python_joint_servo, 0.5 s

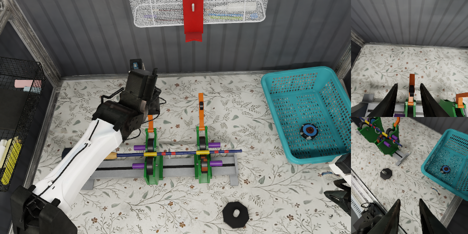R joints -46 65 64 -85 -42 -84, 200 -338 229, 49 45 -74, 67 -74 0, 36. L joints -26 105 96 -38 -23 -20, 475 140 252, 75 5 -66, 5 -100 -1, 41. Camera -16 -7 924, 53 7 -85, 2 -100 -7
right.servo_j([-0.798, 1.128, 1.111, -1.477, -0.728, -1.470])
right.gripper.move(0.036)
left.servo_j([-0.462, 1.824, 1.684, -0.658, -0.393, -0.351])
left.gripper.move(0.041)

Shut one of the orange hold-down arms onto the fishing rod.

left.servo_j([-0.461, 1.828, 1.688, -0.662, -0.362, -0.343])
left.gripper.move(0.042)
